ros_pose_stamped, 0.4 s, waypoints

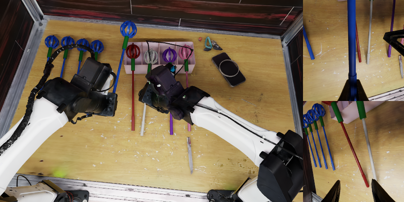R 327 9 141, 44 43 -79, -21 -80 -56, 50. L 275 124 181, 29 -25 -93, -20 -96 20, 11. Camera 1 6 846, 40 -2 -92, 0 -100 2
right_pose: {position: {x: 0.3268, y: 0.0085, z: 0.1412}, orientation: {x: -0.931, y: 0.167, z: -0.188, w: 0.265}}
right_gripper: {position: 0.0496}
left_pose: {position: {x: 0.2753, y: 0.1239, z: 0.1813}, orientation: {x: 0.977, y: -0.085, z: 0.156, w: 0.114}}
left_gripper: {position: 0.0109}

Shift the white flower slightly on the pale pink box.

right_pose: {position: {x: 0.2590, y: 0.0201, z: 0.0950}, orientation: {x: -0.965, y: 0.073, z: -0.252, w: -0.008}}
right_gripper: {position: 0.0498}
left_pose: {position: {x: 0.3341, y: 0.1675, z: 0.0977}, orientation: {x: 0.989, y: -0.027, z: 0.143, w: 0.009}}
left_gripper: {position: 0.0102}
